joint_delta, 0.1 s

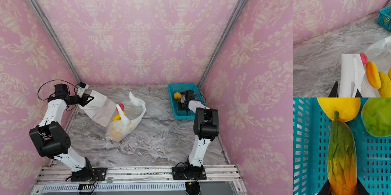R joints -6 114 75 -21 -5 -8, 473 -344 36, 49 3 -87, 5 -100 -1, 31. L joints 21 99 85 -42 48 40, 435 335 219, 62 -56 -55, -61 -78 12, 18. Camera -110 -45 880, 63 -1 -77, -1 -100 0

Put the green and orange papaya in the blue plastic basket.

R500493499499505500496 L500500500500500500496
